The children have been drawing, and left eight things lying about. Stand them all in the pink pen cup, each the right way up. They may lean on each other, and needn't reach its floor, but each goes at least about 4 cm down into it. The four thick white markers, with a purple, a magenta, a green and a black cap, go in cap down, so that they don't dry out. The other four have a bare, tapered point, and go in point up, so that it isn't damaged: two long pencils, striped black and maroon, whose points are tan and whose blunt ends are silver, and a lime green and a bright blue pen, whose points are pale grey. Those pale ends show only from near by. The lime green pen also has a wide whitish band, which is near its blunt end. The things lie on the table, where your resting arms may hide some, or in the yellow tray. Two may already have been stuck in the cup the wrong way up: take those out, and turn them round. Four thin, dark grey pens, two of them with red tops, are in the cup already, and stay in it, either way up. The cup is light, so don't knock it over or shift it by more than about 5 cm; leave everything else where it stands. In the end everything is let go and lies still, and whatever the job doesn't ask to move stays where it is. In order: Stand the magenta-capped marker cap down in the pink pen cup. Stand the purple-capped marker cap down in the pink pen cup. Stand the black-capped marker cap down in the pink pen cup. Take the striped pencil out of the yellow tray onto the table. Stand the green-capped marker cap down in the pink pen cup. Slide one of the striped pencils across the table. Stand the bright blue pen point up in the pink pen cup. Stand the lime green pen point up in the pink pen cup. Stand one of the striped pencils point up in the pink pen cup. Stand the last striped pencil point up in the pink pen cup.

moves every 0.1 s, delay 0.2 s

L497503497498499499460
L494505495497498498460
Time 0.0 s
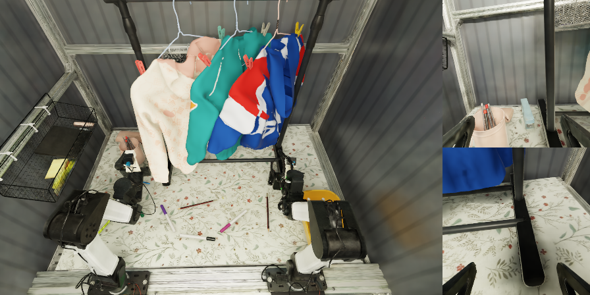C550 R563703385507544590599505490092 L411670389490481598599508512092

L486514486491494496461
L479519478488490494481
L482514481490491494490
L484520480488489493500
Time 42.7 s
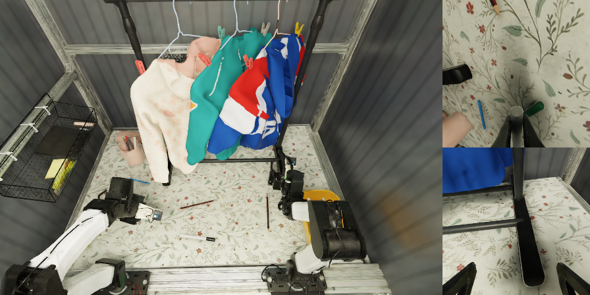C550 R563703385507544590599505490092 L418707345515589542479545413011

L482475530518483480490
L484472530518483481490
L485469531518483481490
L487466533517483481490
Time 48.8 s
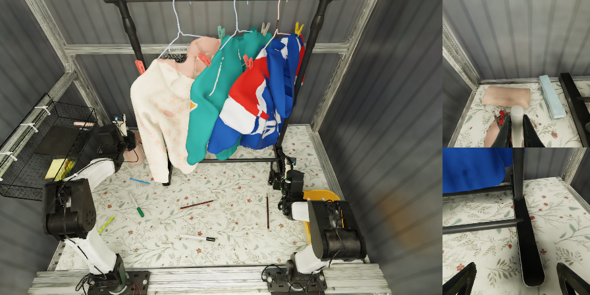C550 R563703385507544590599505490092 L391674419488535593599512508011

L494531498
L495531498
L495529498
L495529497
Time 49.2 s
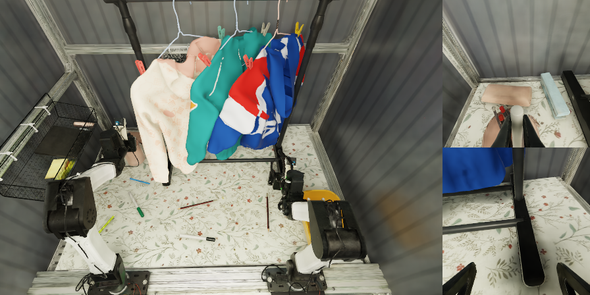C550 R563703385507544590599505490092 L391678419487533594599512509011

L495530497
L495532496497501500490
L495532496496501500490
L495529496496501500490
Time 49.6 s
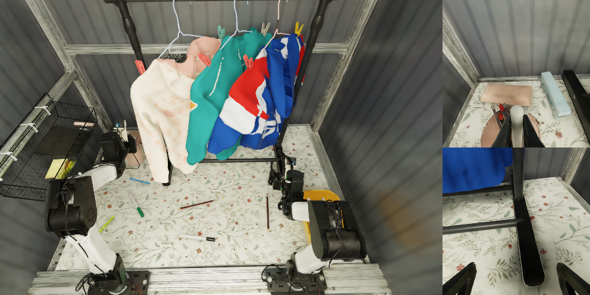C550 R563703385507544590599505490092 L390680419488532594599512509011

L496525497497501499490
L496523497497501499490
L496524497496501499490
L496525497496500499490
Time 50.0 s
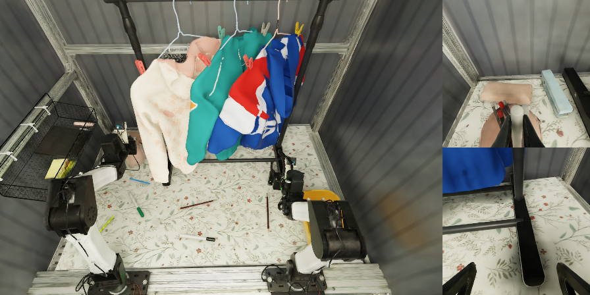C550 R563703385507544590599505490092 L390682418488532594599512509011

L496525497496500499490
L497522497496500499490
L498513498
L499503500
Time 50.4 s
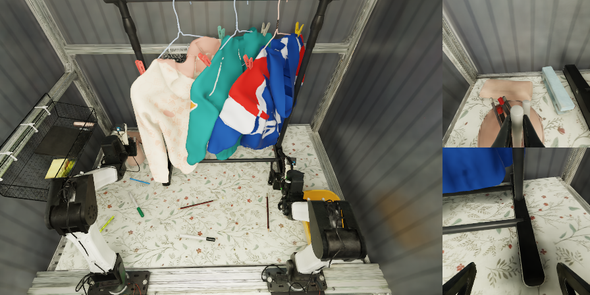C550 R563703385507544590599505490092 L389686418488534593599512508011

hold
hold
hold
hold
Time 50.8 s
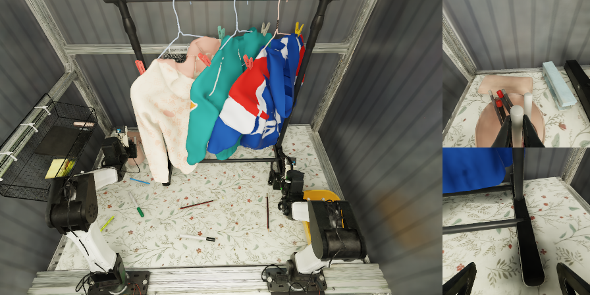C550 R563703385507544590599505490092 L389688417488535593599511508011

L500500500500500500514
L500500500500500500514
L500500500500500500512
hold
hold
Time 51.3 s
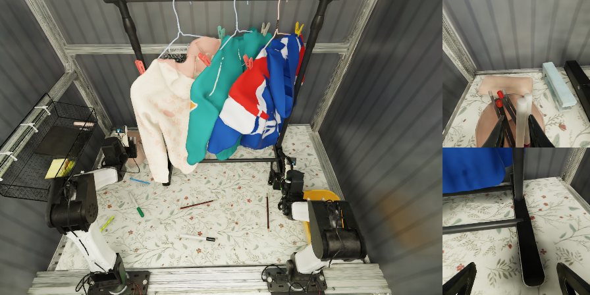C550 R563703385507544590599505490092 L389687418488535593599511508023

hold
L501496496
L501492491
L504480474498499499511
L508466458497498497511
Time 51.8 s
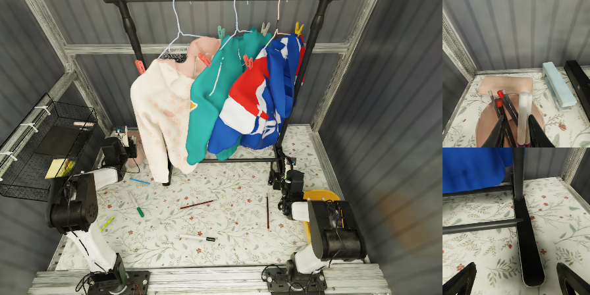C550 R563703385507544590599505490092 L389688417488535593599511508023

L511461451495495494506
L515466452494493491500
L514488456489491489500
L517512453483490487500
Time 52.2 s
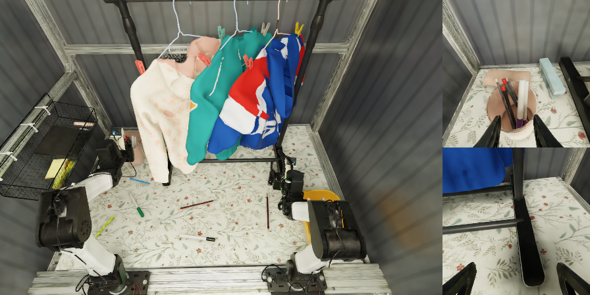C550 R563703385507544590599505490092 L390680406488537592599509510034

L517520451480488485500
L513517456483489487500
L513513456484488487500
L513514453484487487500
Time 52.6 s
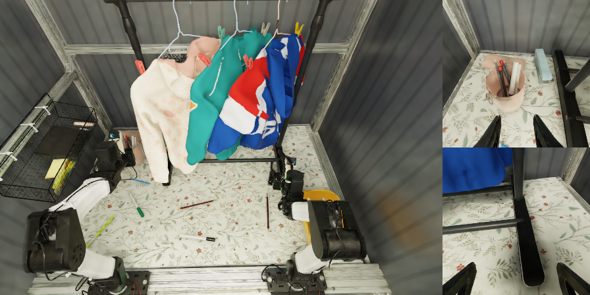C550 R563703385507544590599505490092 L396679395487549586599499516034

L512513457485488489500
L513514455485487489500
L512515453484486488500
L511513457486487490500
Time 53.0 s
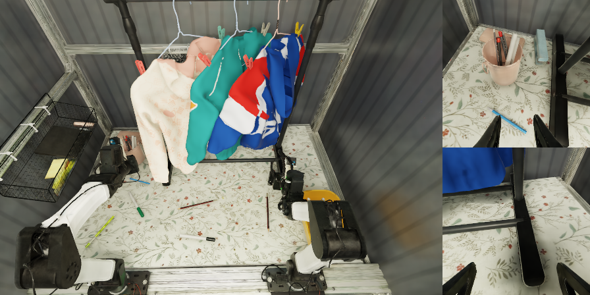C550 R563703385507544590599505490092 L401682384486562578596490525034

L512513454485487489500
L513513452484486489500
L511512456486487490500
L513511454485486490500
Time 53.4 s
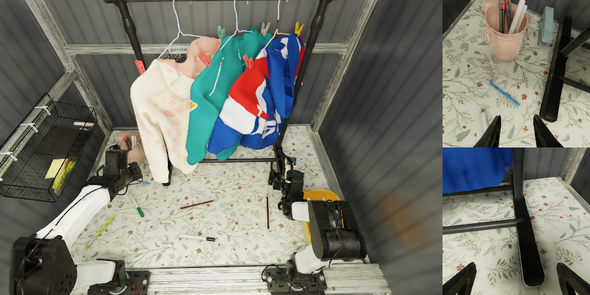C550 R563703385507544590599505490092 L406686374487573568592483536034

L513511453485485490500
L512509456486486492500
L513508456486486492500
L515508454485485491500
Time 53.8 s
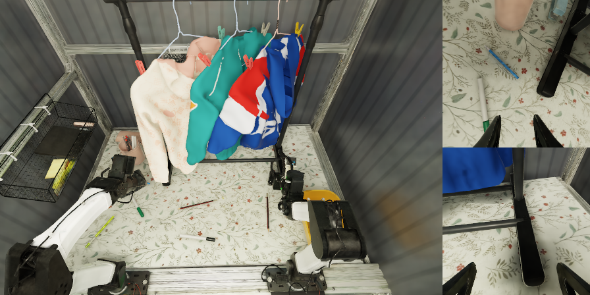C550 R563703385507544590599505490092 L412691363490582556586479547034

L513506459487486493500
L516506458486485492500
L519506457485484491500
L517504461486486492500
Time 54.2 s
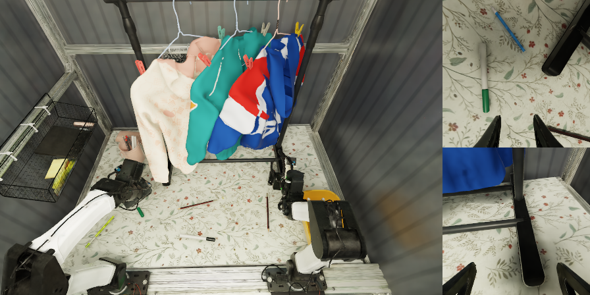C550 R563703385507544590599505490092 L418695353492590543578479559034

L520504462485485492500
L523504462484485492500
L521503466485487493500
L523504466484485493500
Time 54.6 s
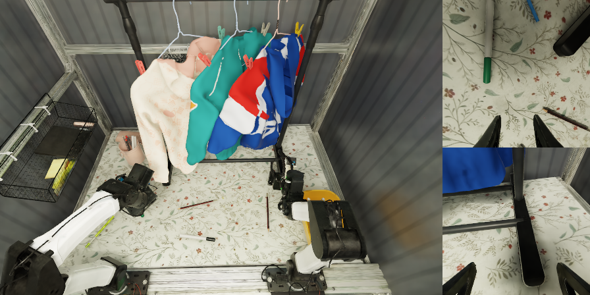C550 R563703385507544590599505490092 L425698343496595531569480569034

L526504466483484493500
L524502469484486494500
L526503469483486494500
L528502469482484494500
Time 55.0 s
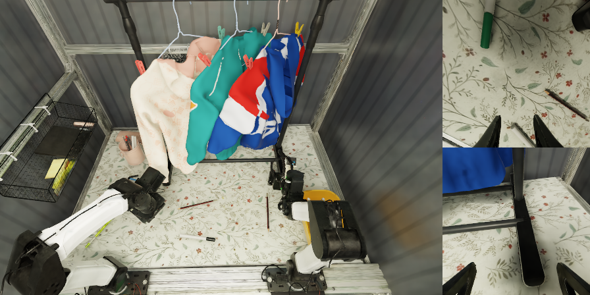C550 R563703385507544590599505490092 L434701336502598518560484579034

L525501472484486495500
L526502473483486495500
L524501474483486496500
L524501476484487496500
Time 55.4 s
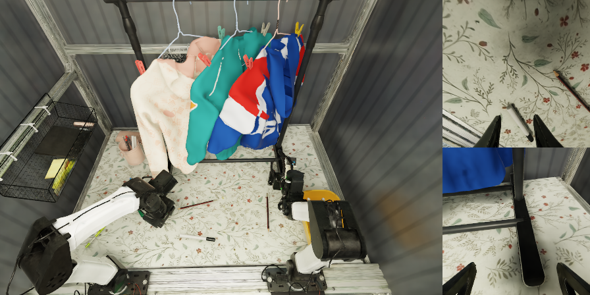C550 R563703385507544590599505490092 L444704330509600505550491586034

L516498479487490498500
L513497482489491498500
L512496485490492499500
L512496486490493499500
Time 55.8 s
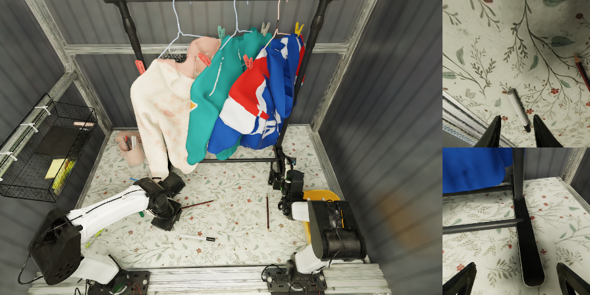C550 R563703385507544590599505490092 L451706326514599494540500591034

L511496486491494500500
L508496487492495500500
L507496487493496500500
L506496488493496501500
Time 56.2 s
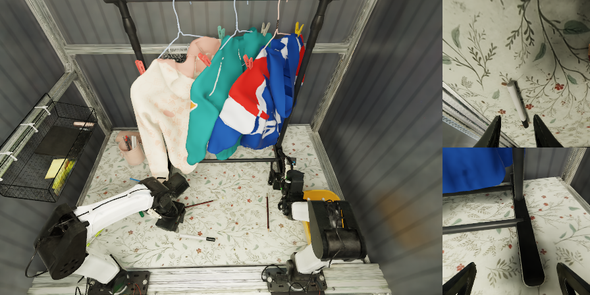C550 R563703385507544590599505490092 L456707324517598488535505593034

L506496488493496501500
L505495488493496501500
L502494489494497501500
L500494490495498502500
